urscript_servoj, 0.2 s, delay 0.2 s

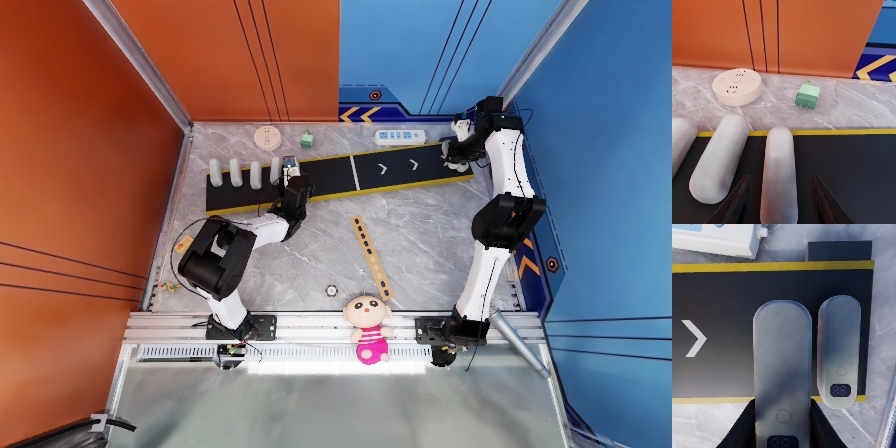R joints -6 141 137 -70 -5 -15, 539 -351 106, 30 5 -95, 17 -99 0, 34. L joints -25 110 51 32 -32 -15, 470 175 96, 92 14 -38, 16 -99 0, 44. Camera 5 33 853, 36 0 -93, 2 -100 0
servoj([-0.1053, 2.4548, 2.3931, -1.2235, -0.0824, -0.2661]) # right
rq_move(162) # right
servoj([-0.4444, 1.9128, 0.8921, 0.5525, -0.5510, -0.2601]) # left
rq_move(137) # left

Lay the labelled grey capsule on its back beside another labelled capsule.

servoj([-0.1042, 2.4524, 2.3897, -1.2134, -0.0927, -0.2690]) # right
rq_move(216) # right
servoj([-0.4444, 1.9164, 0.8876, 0.5686, -0.5565, -0.2560]) # left
rq_move(138) # left
